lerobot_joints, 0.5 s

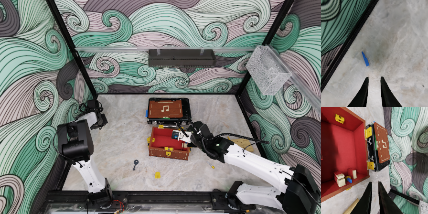R joints 45 70 45 -16 19 -53, 289 -95 180, 75 27 -60, 65 -14 75, 15. L joints 15 108 69 -23 -8 -13, 420 438 56, 41 25 -88, 50 -87 -1, 26. Camera -139 40 871, 65 1 -76, 0 -100 0
{"right_j1.pos": 44.7, "right_j2.pos": 69.6, "right_j3.pos": 45.4, "right_j4.pos": -16.3, "right_j5.pos": 19.3, "right_j6.pos": -53.2, "right_grip.pos": 16, "left_j1.pos": 14.5, "left_j2.pos": 108.1, "left_j3.pos": 68.7, "left_j4.pos": -23.2, "left_j5.pos": -8.1, "left_j6.pos": -13.1, "left_grip.pos": 28}

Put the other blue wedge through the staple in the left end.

{"right_j1.pos": 44.7, "right_j2.pos": 69.6, "right_j3.pos": 45.4, "right_j4.pos": -16.3, "right_j5.pos": 19.3, "right_j6.pos": -53.2, "right_grip.pos": 17, "left_j1.pos": 16.5, "left_j2.pos": 113.8, "left_j3.pos": 71.8, "left_j4.pos": -17.5, "left_j5.pos": -12.8, "left_j6.pos": -19.6, "left_grip.pos": 26}
